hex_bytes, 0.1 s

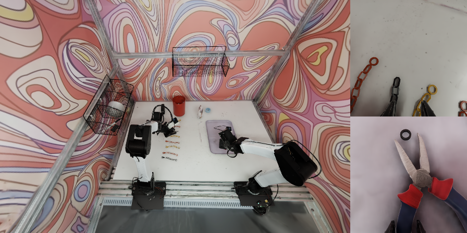R 318 856 436, 10 84 53, 99 -1 -16, 22. L -39 837 533, 67 71 24, 38 -4 -92, 27. Camera 880, -3 78 63, 100 4 0

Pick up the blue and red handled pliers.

8068068018008008009CF8038007F98017FD80BB4A
